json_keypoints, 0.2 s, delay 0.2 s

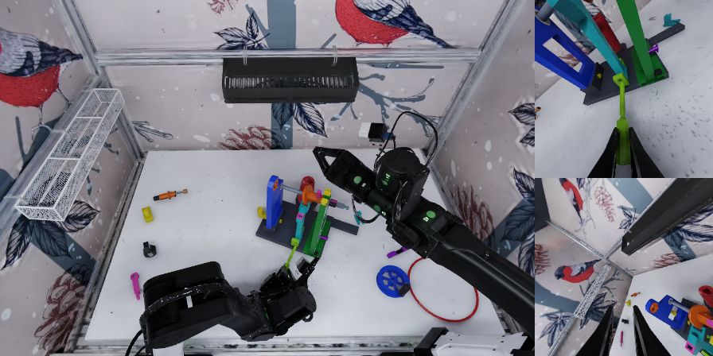R 339 -48 408, 79 60 -8, 34 -55 -76, 26. L 237 21 45, 88 -16 -44, -38 -79 -48, 14. Camera -126 71 876, 65 0 -76, -1 -100 0
{"right": {"points": [244.1, -119.8, 417.1, 331.6, -34.9, 425.3, 347.3, -60.1, 390.2]}, "left": {"points": [130.4, 40.1, 97.7, 230.0, 7.5, 36.8, 243.0, 34.5, 53.4]}}

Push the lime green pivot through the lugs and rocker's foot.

{"right": {"points": [249.9, -98.0, 425.5, 343.3, -17.6, 427.0, 355.1, -49.8, 383.0]}, "left": {"points": [177.6, 96.7, 184.9, 267.9, 73.4, 108.1, 275.4, 100.5, 114.0]}}
